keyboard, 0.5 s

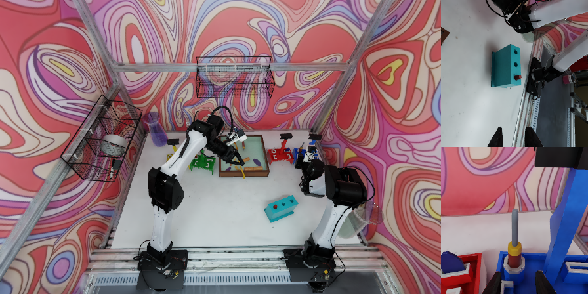R 446 794 610, 13 16 98, 99 -1 -13, 30. L 77 625 434, 79 55 -27, 25 -69 -68, 17. Camera 885, -1 77 64, 100 1 0

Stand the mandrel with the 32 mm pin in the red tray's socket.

R> d1
